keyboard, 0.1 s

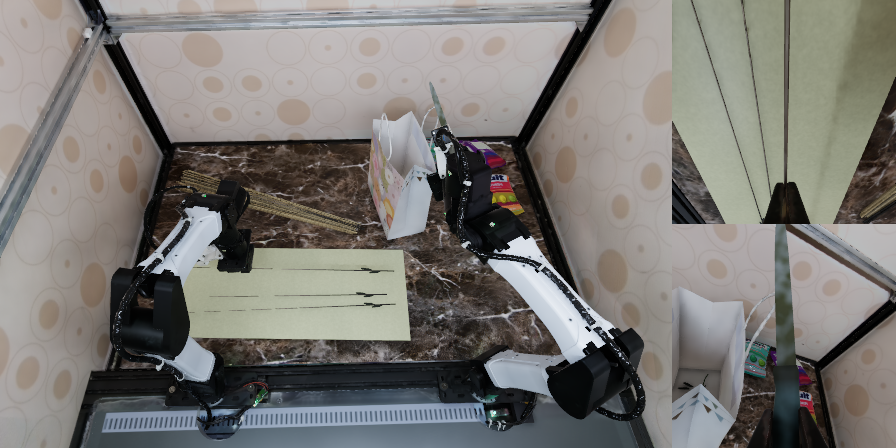R 240 630 558, 13 28 95, 89 -46 1, 17. L -215 874 431, 14 99 -2, 2 2 100, 1. Camera 985, 0 85 53, 100 0 0

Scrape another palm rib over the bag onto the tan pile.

R> x17 L> x1
